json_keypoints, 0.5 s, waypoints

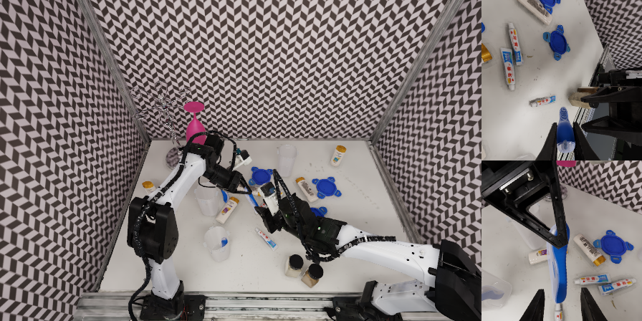R 265 22 188, 66 57 -50, 66 -75 0, 33. L 313 71 201, -13 -77 -62, -53 -47 70, 16. Camera -112 75 887, 63 2 -78, 1 -100 -2
{"right": {"points": [186.2, -46.8, 247.5, 247.5, 41.5, 187.9, 282.1, 1.6, 187.9]}, "left": {"points": [328.7, 163.6, 275.7, 303.3, 62.4, 213.8, 322.4, 79.4, 188.6]}}

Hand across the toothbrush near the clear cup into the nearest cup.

{"right": {"points": [172.7, -57.7, 244.0, 232.9, 29.6, 181.7, 268.1, -11.0, 182.0]}, "left": {"points": [245.4, 215.5, 382.3, 251.6, 142.3, 286.3, 272.0, 161.5, 277.4]}}
